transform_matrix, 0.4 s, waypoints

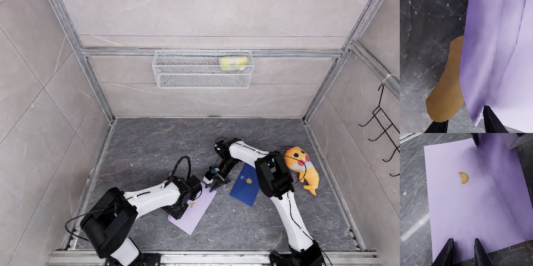R 298 14 15, -53 57 -62, 74 67 -1, 25. L 196 184 32, 13 29 -95, -48 -82 -32, 40. Camera -112 65 905, 64 0 -77, 0 -100 1
right matrix: -0.413 0.738 -0.533 0.298 0.469 0.674 0.571 0.014 0.781 -0.014 -0.625 0.015; gripper: 0.025
left matrix: 0.865 -0.483 0.134 0.196 -0.500 -0.817 0.287 0.184 -0.029 -0.315 -0.949 0.032; gripper: 0.040

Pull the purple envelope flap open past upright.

right matrix: -0.427 0.733 -0.530 0.300 0.491 0.680 0.544 0.012 0.759 -0.028 -0.650 0.007
left matrix: 0.863 -0.476 0.168 0.202 -0.505 -0.813 0.292 0.188 -0.002 -0.336 -0.942 0.040; gripper: 0.039
